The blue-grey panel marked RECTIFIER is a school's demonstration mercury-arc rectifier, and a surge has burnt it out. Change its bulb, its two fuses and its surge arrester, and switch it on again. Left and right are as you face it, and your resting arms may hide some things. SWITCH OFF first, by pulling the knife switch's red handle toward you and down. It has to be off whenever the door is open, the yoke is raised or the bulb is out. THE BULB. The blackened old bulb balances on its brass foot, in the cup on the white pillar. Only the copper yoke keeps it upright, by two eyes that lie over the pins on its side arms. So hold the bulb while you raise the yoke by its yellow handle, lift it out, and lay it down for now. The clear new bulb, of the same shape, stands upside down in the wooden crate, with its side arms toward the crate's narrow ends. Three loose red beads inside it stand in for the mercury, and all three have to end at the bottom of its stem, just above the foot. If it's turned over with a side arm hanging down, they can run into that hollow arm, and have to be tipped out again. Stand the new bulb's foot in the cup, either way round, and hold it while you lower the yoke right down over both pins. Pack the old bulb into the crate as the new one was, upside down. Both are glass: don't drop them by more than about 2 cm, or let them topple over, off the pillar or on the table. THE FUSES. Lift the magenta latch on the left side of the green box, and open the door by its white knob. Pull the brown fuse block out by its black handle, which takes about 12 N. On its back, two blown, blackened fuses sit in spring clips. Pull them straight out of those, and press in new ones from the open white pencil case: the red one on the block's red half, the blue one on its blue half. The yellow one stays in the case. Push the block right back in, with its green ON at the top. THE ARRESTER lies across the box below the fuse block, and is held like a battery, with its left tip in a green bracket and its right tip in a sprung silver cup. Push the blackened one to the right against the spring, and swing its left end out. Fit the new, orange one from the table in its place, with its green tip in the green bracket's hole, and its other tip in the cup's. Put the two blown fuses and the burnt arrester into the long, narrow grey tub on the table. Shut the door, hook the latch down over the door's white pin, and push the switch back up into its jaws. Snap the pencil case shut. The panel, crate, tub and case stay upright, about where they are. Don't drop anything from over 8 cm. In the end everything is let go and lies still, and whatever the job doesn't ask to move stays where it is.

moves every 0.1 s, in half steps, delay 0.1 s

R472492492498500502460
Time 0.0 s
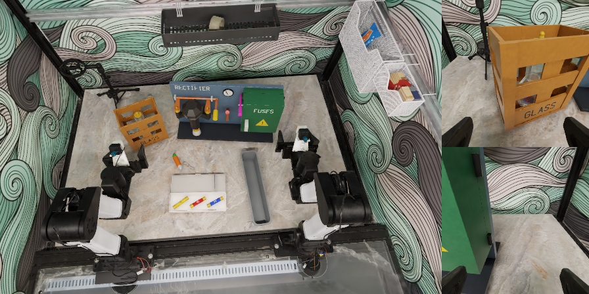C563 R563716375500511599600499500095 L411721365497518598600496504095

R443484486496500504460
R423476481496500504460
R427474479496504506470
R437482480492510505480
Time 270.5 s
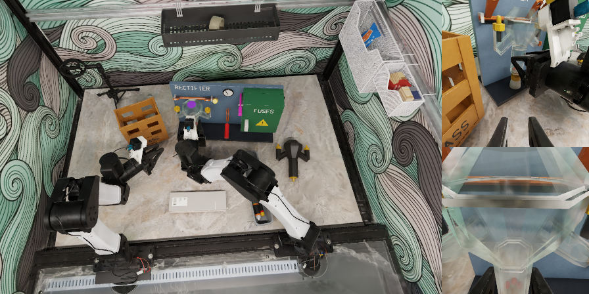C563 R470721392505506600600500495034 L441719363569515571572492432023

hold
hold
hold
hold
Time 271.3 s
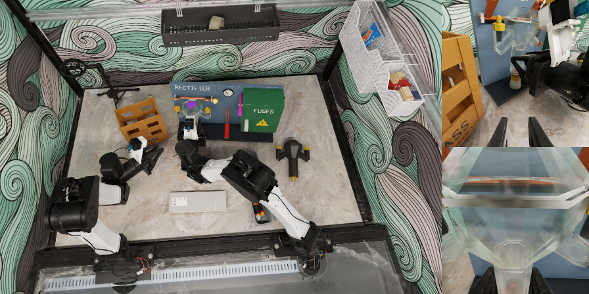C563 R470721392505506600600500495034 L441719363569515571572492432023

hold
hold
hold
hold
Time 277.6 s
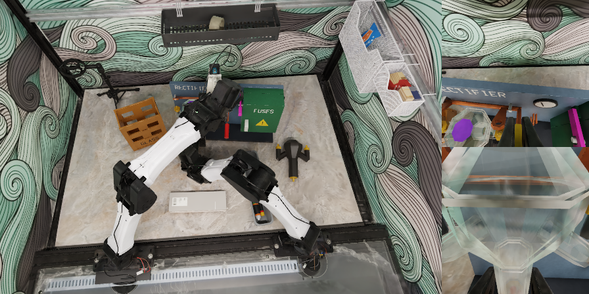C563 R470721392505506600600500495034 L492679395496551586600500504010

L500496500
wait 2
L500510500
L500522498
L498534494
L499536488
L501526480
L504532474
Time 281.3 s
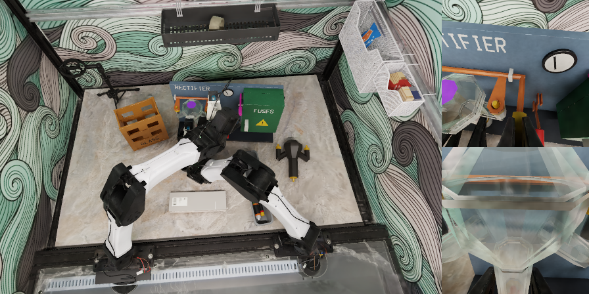C563 R470721392505506600600500495034 L492697387497547588600497505010

L498516496496500506500
L498514496496500506500
L498514496496500506500
L498514496496500506500
L498514496496500506500
L498514496496500506500
L498514496496500506500
L498514496496500506500
L498514496496500506500
L498514496496500506500
R500500500500500502514 L498514496496500506500
R500500500500500502510 L498514496496500506500
R500500500500500502507 L498514496496500506500
R502510500 L498514496496500506500
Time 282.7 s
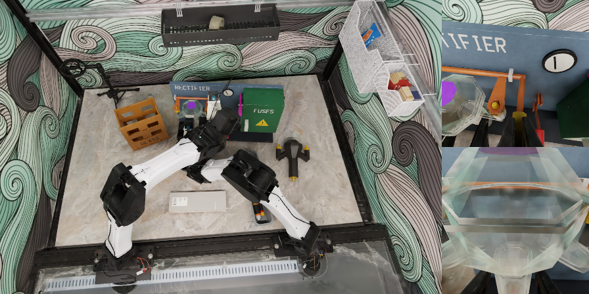C563 R470719392505505600600501495045 L492697387497547588600497505010

R502520498 L498514496496500506500
R502520498 L498514496496500506500
R502520498 L498514496496500506500
R502520498 L498514496496500506500
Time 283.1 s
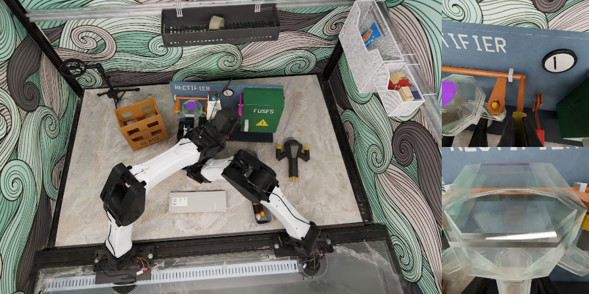C563 R470719392505505600600503495044 L492697387497547588600497505010

R502520498 L498514496496500506500
R502520498 L498514496496500506500
R499518482 L498514496496500506500
R496518466 L498514496496500506500
R497514454 L499490492496502506500
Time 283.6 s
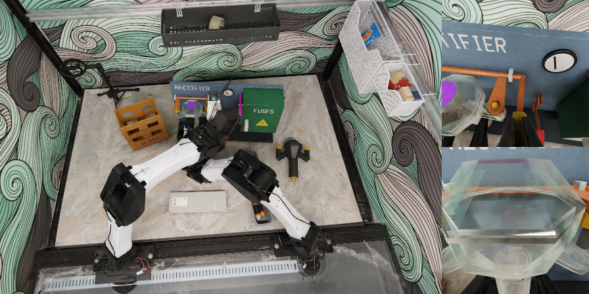C563 R471720391505505600600502494044 L492697387497547588600497505010

R496502446 L499466488496502506500
R494488445 L496440476497508508540
R497472448504502506500 L494414468503514508540
R500464466505504508500 L495402484514510499521
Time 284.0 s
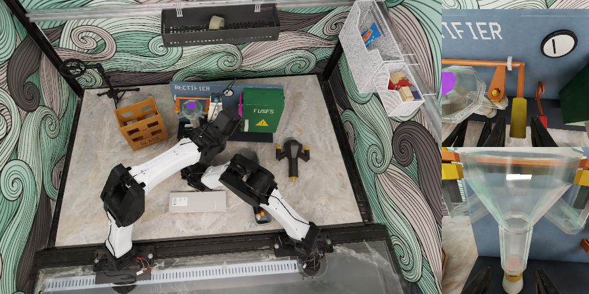C563 R470725384504508600600497496044 L492700382496556583600506500038

R503464480505504508500 L489362489529514490500
R505468490505504508500 L487342487537518486500
R504474494506504506500 L492356497537514484500
R502474494506504506500 L503360508539512481500
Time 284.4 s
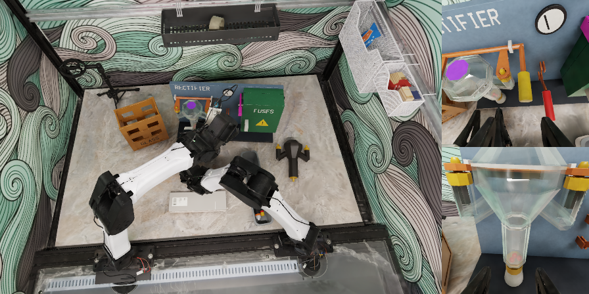C563 R470724381505508600600498495044 L488696374500559580598514489049

R502474494506502506500 L496366502542516479500
R500478494504502504500 L483368485541524481500
R498482494 L485364491543520479500
R498492496500500500492 L499352514546510471500
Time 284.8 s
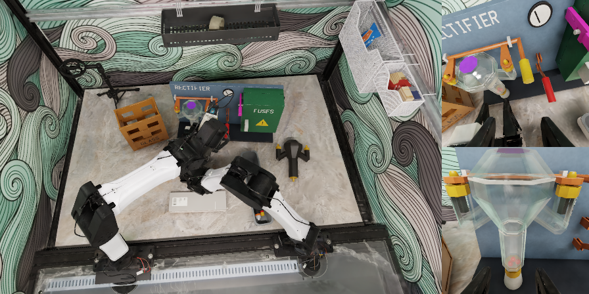C563 R470721381506506600600501494044 L485693366508559580595519477049

R513514483492498499492 L495360510548514469500
R530530468484498499484 L479380491546520473500
R532534464482498501484 L473384484544520473500
R532534464482498503484 L469368486548520467500
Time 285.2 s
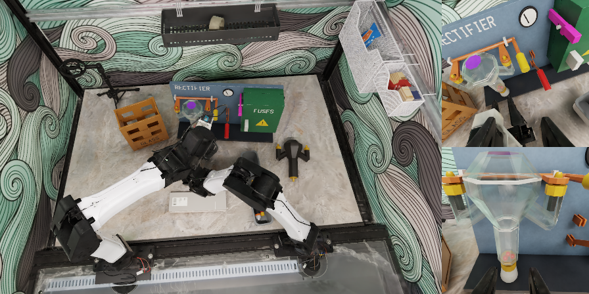C563 R473722377506509599600500494027 L482691360519556581592519465049

R536536468482500505485 L465372486550522465500
R540544469480500501489 L461386483550522467500
R544544473480500499500 L461382477550524467500
R547538479482502499500 L462380475552526467500
